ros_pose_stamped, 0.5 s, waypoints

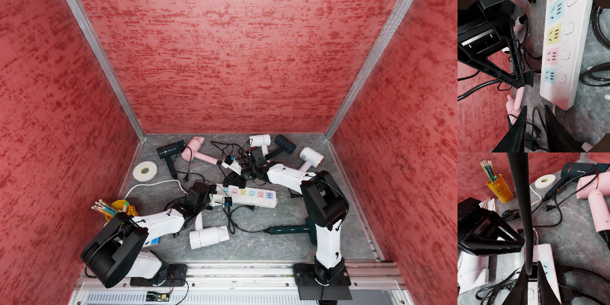R 353 54 110, 0 84 -54, 94 -18 -28, 13. L 320 107 94, 74 -38 -55, -59 2 -81, 29. Camera -90 44 877, 62 0 -78, 0 -100 0
right_pose: {position: {x: 0.3526, y: 0.0544, z: 0.1097}, orientation: {x: -0.719, y: -0.505, z: -0.275, w: 0.391}}
right_gripper: {position: 0.0129}
left_pose: {position: {x: 0.3204, y: 0.1068, z: 0.0943}, orientation: {x: -0.551, y: 0.687, z: -0.432, w: 0.194}}
left_gripper: {position: 0.0285}

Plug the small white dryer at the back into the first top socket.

right_pose: {position: {x: 0.3461, y: 0.0513, z: 0.0995}, orientation: {x: -0.679, y: -0.576, z: -0.339, w: 0.304}}
right_gripper: {position: 0.0000}
left_pose: {position: {x: 0.3076, y: 0.1107, z: 0.0808}, orientation: {x: -0.422, y: 0.787, z: -0.394, w: 0.219}}
left_gripper: {position: 0.0239}
